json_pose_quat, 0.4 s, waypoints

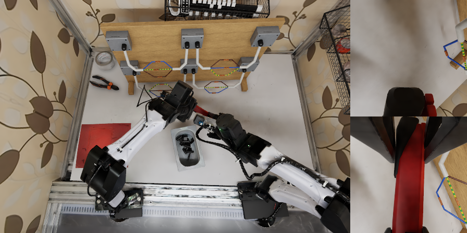R 302 -96 146, 72 29 -63, 68 -46 56, 23. L 351 -29 143, 30 -51 -81, 69 -47 55, 29. Camera 66 55 886, 32 -1 -95, -6 -100 -1
{"right": {"position": [0.302, -0.096, 0.146], "rotation": [0.090, 0.745, 0.510, 0.421], "gripper": 0.023}, "left": {"position": [0.351, -0.029, 0.143], "rotation": [0.308, 0.858, 0.410, 0.028], "gripper": 0.029}}

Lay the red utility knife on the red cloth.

{"right": {"rotation": [0.090, 0.745, 0.511, 0.420], "gripper": 0.056}, "left": {"rotation": [0.309, 0.858, 0.410, 0.029], "gripper": 0.000}}
